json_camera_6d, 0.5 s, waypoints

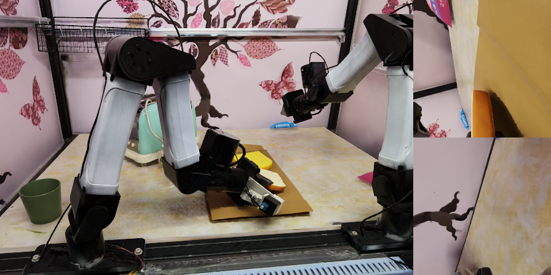R 272 -88 987, -29 15 95, 31 95 -6, 0. L 151 119 711, 82 19 54, -37 90 24, 13. Camera 399, 0 -94 -34
{"right": {"position": [0.272, -0.088, 0.987], "rotation": [0.907, -0.272, 0.321, 0.306, 0.950, -0.058], "gripper": 0.000}, "left": {"position": [0.151, 0.119, 0.711], "rotation": [0.436, 0.400, -0.806, -0.369, 0.896, 0.245], "gripper": 0.013}}

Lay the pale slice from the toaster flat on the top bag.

{"right": {"position": [0.272, -0.089, 0.987], "rotation": [0.907, -0.273, 0.321, 0.306, 0.950, -0.055], "gripper": 0.000}, "left": {"position": [0.155, 0.127, 0.703], "rotation": [0.439, 0.399, -0.805, -0.369, 0.897, 0.243], "gripper": 0.034}}
